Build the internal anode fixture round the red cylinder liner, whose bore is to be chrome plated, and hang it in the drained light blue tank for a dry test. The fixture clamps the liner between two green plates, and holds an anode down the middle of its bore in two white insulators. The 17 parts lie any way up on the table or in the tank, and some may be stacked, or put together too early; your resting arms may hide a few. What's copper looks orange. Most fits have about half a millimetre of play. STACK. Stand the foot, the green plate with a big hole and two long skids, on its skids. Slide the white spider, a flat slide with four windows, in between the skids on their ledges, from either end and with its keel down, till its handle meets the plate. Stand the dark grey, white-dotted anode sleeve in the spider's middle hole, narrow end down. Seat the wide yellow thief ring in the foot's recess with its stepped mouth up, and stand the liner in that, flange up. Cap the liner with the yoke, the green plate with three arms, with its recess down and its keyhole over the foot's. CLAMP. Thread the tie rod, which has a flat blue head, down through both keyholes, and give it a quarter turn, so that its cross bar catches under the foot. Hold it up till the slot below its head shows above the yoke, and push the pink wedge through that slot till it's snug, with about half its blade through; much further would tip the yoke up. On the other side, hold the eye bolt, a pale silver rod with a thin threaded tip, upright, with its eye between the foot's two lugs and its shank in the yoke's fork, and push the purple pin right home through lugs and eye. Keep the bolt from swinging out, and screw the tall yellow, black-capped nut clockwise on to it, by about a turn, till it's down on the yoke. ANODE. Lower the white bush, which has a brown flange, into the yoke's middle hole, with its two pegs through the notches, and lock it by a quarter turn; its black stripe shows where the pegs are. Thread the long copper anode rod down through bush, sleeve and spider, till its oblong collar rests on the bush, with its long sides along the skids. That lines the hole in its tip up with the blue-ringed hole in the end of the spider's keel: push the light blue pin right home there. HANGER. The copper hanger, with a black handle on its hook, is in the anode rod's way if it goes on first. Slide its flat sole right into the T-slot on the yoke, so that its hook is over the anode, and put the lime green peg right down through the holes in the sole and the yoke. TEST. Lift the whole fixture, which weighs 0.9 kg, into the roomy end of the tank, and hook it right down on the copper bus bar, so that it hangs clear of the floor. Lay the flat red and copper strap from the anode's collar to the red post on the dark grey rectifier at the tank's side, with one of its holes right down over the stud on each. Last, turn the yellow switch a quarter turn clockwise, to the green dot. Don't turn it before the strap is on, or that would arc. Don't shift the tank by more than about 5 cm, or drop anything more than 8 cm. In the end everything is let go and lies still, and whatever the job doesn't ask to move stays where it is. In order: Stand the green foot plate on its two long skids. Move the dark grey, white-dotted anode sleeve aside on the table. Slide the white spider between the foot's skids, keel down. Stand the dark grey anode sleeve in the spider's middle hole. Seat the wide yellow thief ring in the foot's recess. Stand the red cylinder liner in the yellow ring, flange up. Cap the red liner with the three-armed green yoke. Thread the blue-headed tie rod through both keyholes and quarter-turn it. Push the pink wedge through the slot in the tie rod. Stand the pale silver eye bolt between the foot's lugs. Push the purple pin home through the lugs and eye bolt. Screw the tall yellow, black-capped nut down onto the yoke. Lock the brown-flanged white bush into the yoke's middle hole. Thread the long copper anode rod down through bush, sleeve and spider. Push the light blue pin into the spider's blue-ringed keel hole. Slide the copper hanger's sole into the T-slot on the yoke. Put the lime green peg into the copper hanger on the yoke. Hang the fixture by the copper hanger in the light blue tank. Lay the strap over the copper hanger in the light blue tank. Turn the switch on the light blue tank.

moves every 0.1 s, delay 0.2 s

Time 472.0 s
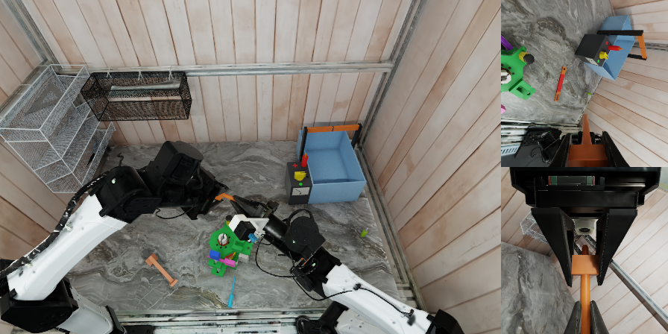C551 R486640341422483560553431549010 L481638344552572546551431551027

L500496499
R500502501 L500496499
R500503501 L500496500
R499503500 L500496500
